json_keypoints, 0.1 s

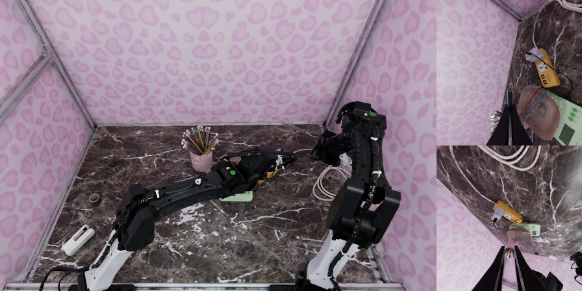R 382 -374 219, 33 32 -89, -93 30 -23, 16. L 387 -185 219, 84 -28 -47, -53 -22 -82, 5. Camera -132 -66 886, 64 2 -76, 1 -100 -2
{"right": {"points": [343.4, -412.1, 325.5, 399.1, -379.5, 222.8, 365.8, -368.8, 214.4]}, "left": {"points": [286.5, -151.5, 275.4, 380.2, -187.8, 208.6, 393.5, -182.4, 229.1]}}

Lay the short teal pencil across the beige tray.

{"right": {"points": [343.5, -412.2, 325.5, 398.7, -379.4, 222.6, 366.1, -368.9, 214.5]}, "left": {"points": [298.0, -150.6, 228.0, 379.9, -171.8, 142.3, 393.0, -172.8, 157.4]}}
